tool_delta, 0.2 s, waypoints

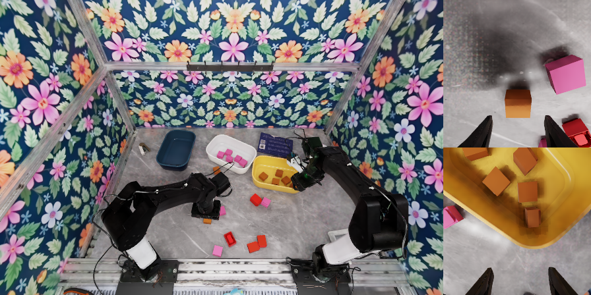R 332 753 447, -1 99 16, 88 -6 47, 60. L -57 824 341, 1 100 1, 99 -1 -12, 60. Camera 875, 0 76 65, 100 0 0

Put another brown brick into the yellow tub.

R472485482499506518501 L500500521500499500501
